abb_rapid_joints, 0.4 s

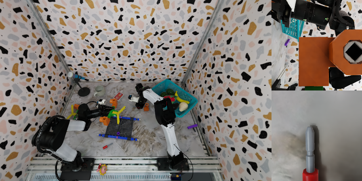R joints 23 134 107 -56 -7 -42, 432 -97 24, 8 16 -98, 91 -41 0, 37. L joints -10 95 27 66 63 -99, 308 99 185, 29 -96 0, 16 5 99, 16. Camera -114 -55 889, 64 -1 -76, 0 -100 1
T_ROB_R: MoveAbsJ [23.2,133.7,107.1,-56.0,-6.7,-41.9], vmax, fine, tool0;
T_ROB_R: g_MoveTo 36.5;
T_ROB_L: MoveAbsJ [-9.7,94.8,27.3,66.0,63.4,-98.8], vmax, fine, tool0;
T_ROB_L: g_MoveTo 15.8;

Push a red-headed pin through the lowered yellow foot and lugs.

T_ROB_R: MoveAbsJ [23.9,133.8,105.9,-55.3,-6.3,-41.5], vmax, fine, tool0;
T_ROB_R: g_MoveTo 37.4;
T_ROB_L: g_MoveTo 0.0;
